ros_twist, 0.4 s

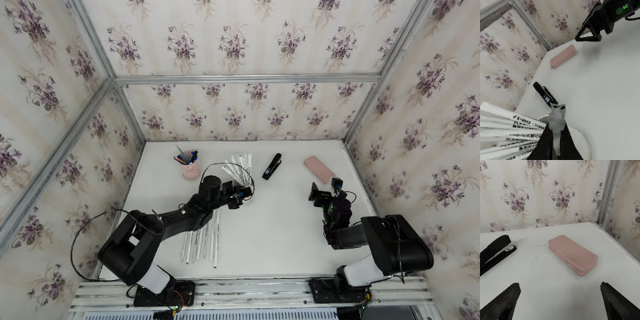R 364 -314 118, 98 -13 -17, -14 -99 -4, 84. L 324 10 168, 47 -84 -28, -79 -26 -55, 6. Camera -126 51 877, 65 -1 -76, -2 -100 0

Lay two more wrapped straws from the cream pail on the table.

right_twist: {linear: {x: 0.000, y: 0.000, z: 0.000}, angular: {x: 0.00, y: 0.00, z: 0.00}}
right_gripper: {position: 0.084}
left_twist: {linear: {x: -0.057, y: -0.017, z: 0.113}, angular: {x: -0.01, y: 0.11, z: -0.01}}
left_gripper: {position: 0.004}
